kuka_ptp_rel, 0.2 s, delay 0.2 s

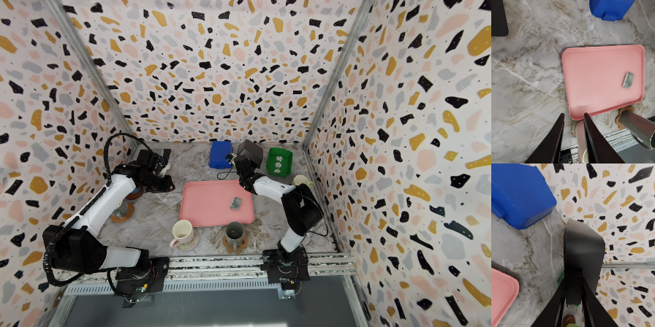R joints 31 93 56 5 38 -44, 428 -165 178, 90 -18 -40, 27 -50 82, 22. L joints -13 78 69 -60 12 -10, 283 206 178, 31 -28 -91, -12 -96 26, 27. Camera -180 -62 891, 64 -9 -76, -8 -100 5

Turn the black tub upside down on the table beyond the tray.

R: PTP_REL {A1 -2.94, A2 7.65, A3 1.81, A4 7.54, A5 -2.94, A6 -9.99}
R: GRIP(0.0)
L: PTP_REL {A1 0.19, A2 -0.24, A3 -0.45, A4 0.23, A5 0.24, A6 0.90}
L: GRIP(25.9)
